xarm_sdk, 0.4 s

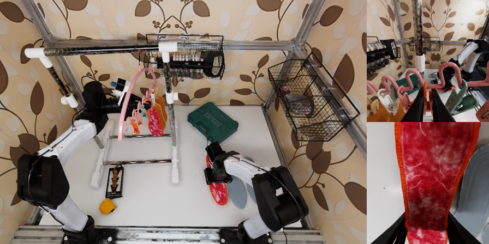R 246 -205 26, 14 3 -99, 17 -99 -1, 63. L 382 77 375, 5 -100 0, -100 -5 1, 14. Camera -120 -65 887, 64 1 -77, 1 -100 0
right.set_servo_cartesian([245.6, -205.4, 26.3, -179.5, -8.5, 9.7])
right.set_gripper_position(568)
left.set_servo_cartesian([382.2, 77.5, 374.8, 105.4, -89.3, -12.6])
left.set_gripper_position(127)

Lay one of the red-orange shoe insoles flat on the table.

right.set_servo_cartesian([243.2, -207.3, 15.4, -179.9, -7.5, 10.6])
right.set_gripper_position(540)
left.set_servo_cartesian([382.1, 77.5, 374.9, 105.9, -89.4, -13.0])
left.set_gripper_position(70)
